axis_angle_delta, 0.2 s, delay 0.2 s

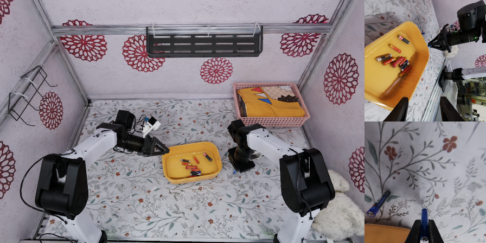R 314 -199 54, -1 1 -100, -93 -37 0, 9. L 326 98 168, -2 -89 -45, -38 -41 83, 42. Camera -105 1 882, 63 3 -78, 2 -100 -3

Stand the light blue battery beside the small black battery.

right position: -0.2 0.0 -2.0; rotation: -0.87 -0.48 -0.12 0.1; gripper: 0.0
left gripper: 4.3
